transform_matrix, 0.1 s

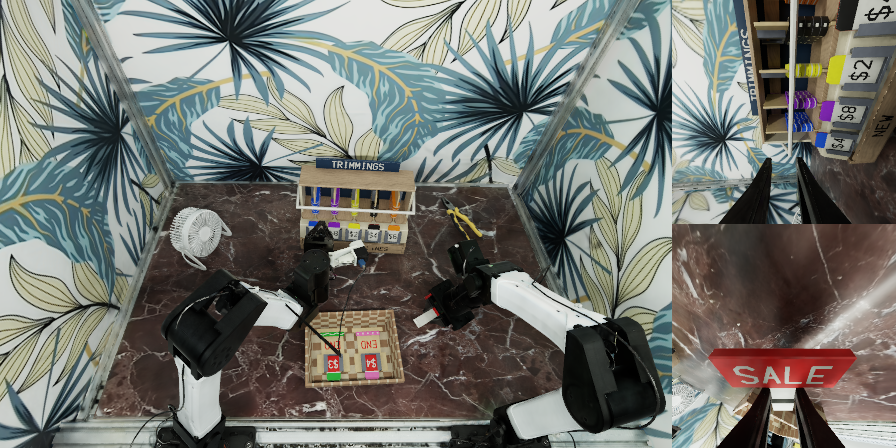R 262 -191 56, 11 35 -93, -82 -49 -28, 21. L 439 74 163, 100 -6 -7, -7 0 -100, 24. Camera -115 58 879, 62 -2 -78, -1 -100 2
right matrix: 0.558 -0.822 0.113 0.262 -0.798 -0.494 0.345 -0.191 -0.228 -0.283 -0.932 0.056; gripper: 0.021
left matrix: -0.064 -0.066 0.996 0.439 -0.998 0.002 -0.064 0.074 0.002 -0.998 -0.066 0.163; gripper: 0.024

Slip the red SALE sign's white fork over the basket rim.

right matrix: 0.737 -0.630 0.246 0.263 -0.668 -0.621 0.410 -0.181 -0.106 -0.466 -0.878 0.072; gripper: 0.010
left matrix: -0.064 -0.066 0.996 0.439 -0.998 0.000 -0.064 0.074 0.004 -0.998 -0.065 0.163
